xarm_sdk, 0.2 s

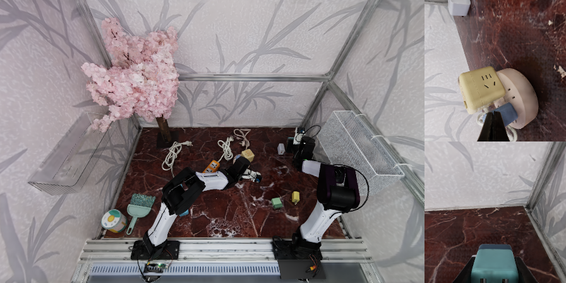R 517 -396 136, 92 -14 -36, -13 -99 5, 40. L 394 -114 77, 72 -44 -53, -45 29 -85, 0. Camera -122 64 890, 64 0 -77, 0 -100 0
right.set_servo_cartesian([516.6, -396.3, 136.4, 172.5, -68.6, -0.7])
right.set_gripper_position(371)
left.set_servo_cartesian([393.6, -114.3, 76.9, -122.1, 0.5, -121.7])
left.set_gripper_position(0)

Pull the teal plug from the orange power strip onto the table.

right.set_servo_cartesian([524.8, -449.8, 74.5, 178.7, -72.4, -14.1])
right.set_gripper_position(0)
left.set_servo_cartesian([398.6, -117.4, 82.0, -121.1, 0.2, -121.1])
